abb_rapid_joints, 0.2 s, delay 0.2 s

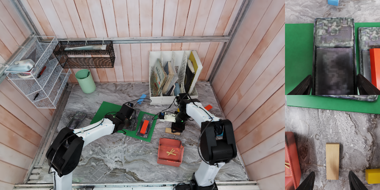R joints 1 102 70 -54 -13 -70, 326 -258 66, 5 24 -97, 95 -31 -3, 54. L joints -41 117 80 -22 -10 -14, 395 5 54, 50 -20 -84, -40 -92 -2, 75. Camera -77 -55 889, 63 -4 -78, -9 -100 -2
T_ROB_R: MoveAbsJ [1.4,101.7,69.6,-54.1,-13.4,-70.1], vmax, fine, tool0;
T_ROB_R: g_MoveTo 54.3;
T_ROB_L: MoveAbsJ [-40.6,116.9,79.9,-21.6,-9.7,-14.2], vmax, fine, tool0;
T_ROB_L: g_MoveTo 75.4;

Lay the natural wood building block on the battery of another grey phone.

T_ROB_R: MoveAbsJ [0.8,104.1,63.5,-45.3,-13.5,-70.7], vmax, fine, tool0;
T_ROB_R: g_MoveTo 55.8;
T_ROB_L: MoveAbsJ [-40.7,119.7,80.4,-21.7,-8.7,-15.0], vmax, fine, tool0;
T_ROB_L: g_MoveTo 57.7;
